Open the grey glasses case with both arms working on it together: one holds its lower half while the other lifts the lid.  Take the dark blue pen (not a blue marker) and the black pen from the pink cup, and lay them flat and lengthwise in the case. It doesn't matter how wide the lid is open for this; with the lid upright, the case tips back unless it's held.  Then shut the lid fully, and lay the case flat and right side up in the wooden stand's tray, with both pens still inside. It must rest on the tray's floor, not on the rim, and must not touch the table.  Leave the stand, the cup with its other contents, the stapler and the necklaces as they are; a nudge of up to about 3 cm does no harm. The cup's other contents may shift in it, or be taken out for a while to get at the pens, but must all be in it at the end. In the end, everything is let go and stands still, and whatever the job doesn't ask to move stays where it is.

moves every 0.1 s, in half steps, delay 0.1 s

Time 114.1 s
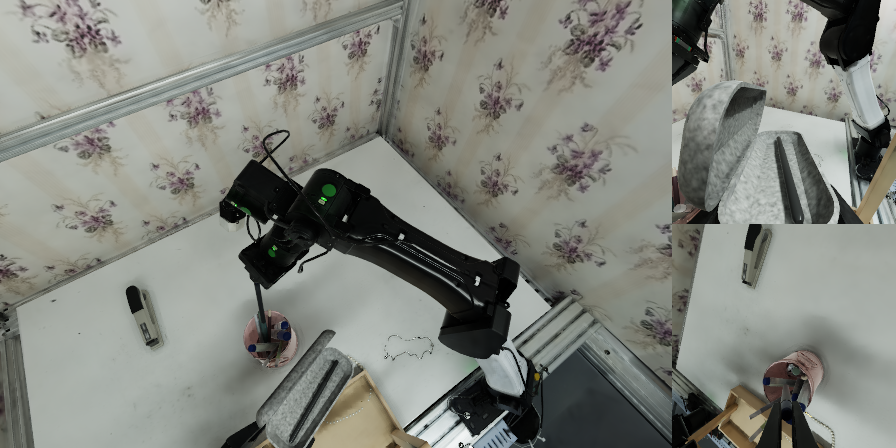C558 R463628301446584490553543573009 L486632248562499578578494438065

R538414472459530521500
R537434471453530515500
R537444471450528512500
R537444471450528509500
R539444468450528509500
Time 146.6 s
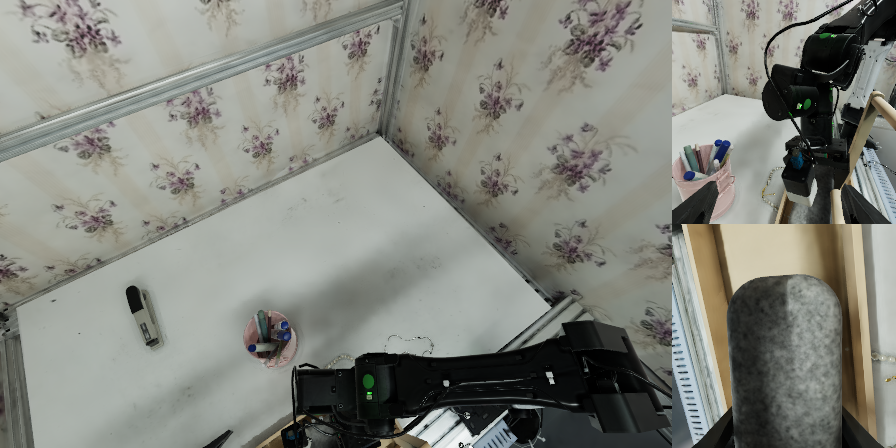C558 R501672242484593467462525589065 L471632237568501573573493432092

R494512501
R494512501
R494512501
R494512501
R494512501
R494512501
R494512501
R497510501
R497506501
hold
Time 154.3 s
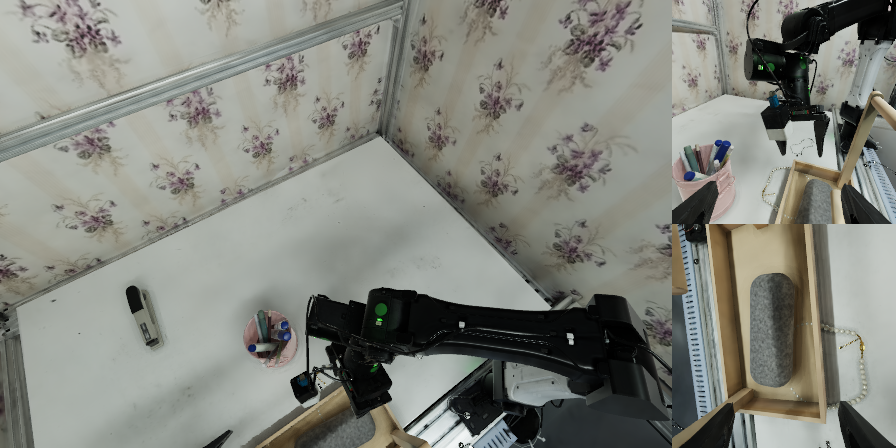C558 R504661256481588457457532585076 L471632237568501573573493432092

hold
hold
hold
hold
hold
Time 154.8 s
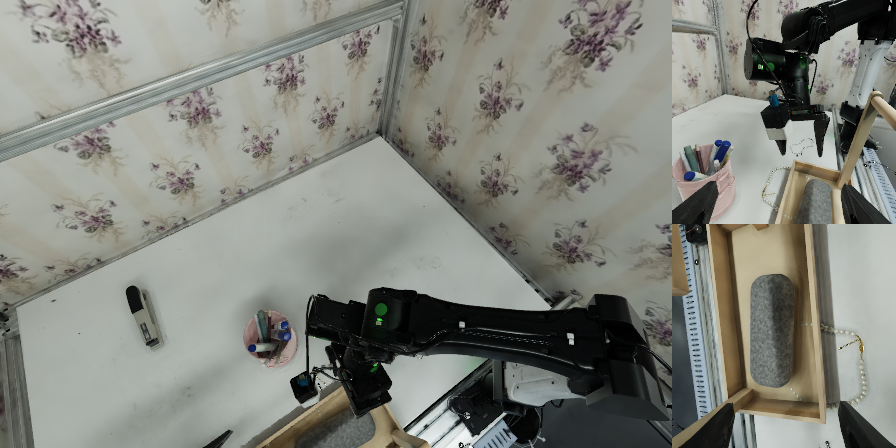C558 R503661256480588457457532585076 L471632237568501573573493432092

hold
hold
hold
hold
hold
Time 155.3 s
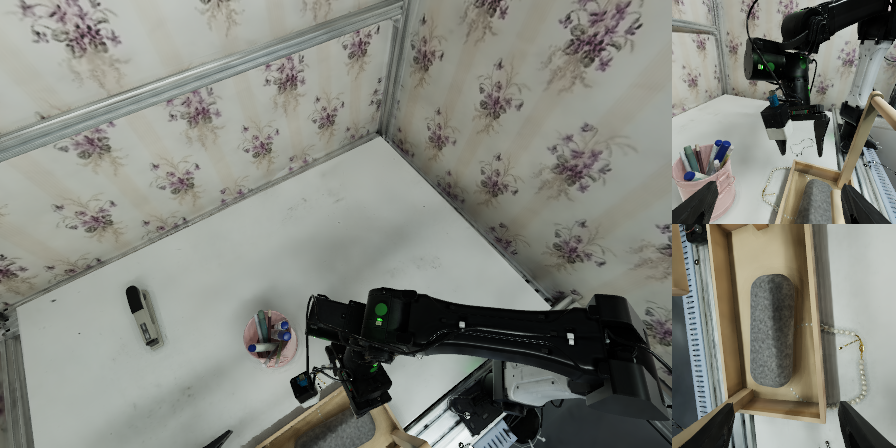C558 R503661256480588457457532585076 L471632237568501573573493432092

done
